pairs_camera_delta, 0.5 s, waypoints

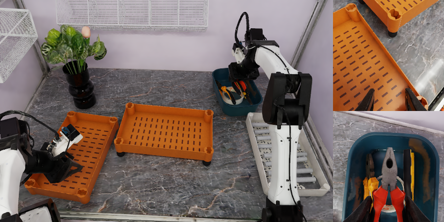R 283 -132 1056, -11 26 96, 98 -12 15, 47. L -274 154 771, 46 20 86, 70 51 -50, 40. Camera 768, 1 -69 -72

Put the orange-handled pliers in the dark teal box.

R: position x=+6 y=+26 z=+34 rotation rx=-0.8 ry=+1.8 rz=+0.4 grip=-38 | L: position x=+0 y=+0 z=+0 rotation rx=-0.5 ry=-0.2 rz=-0.1 grip=+1
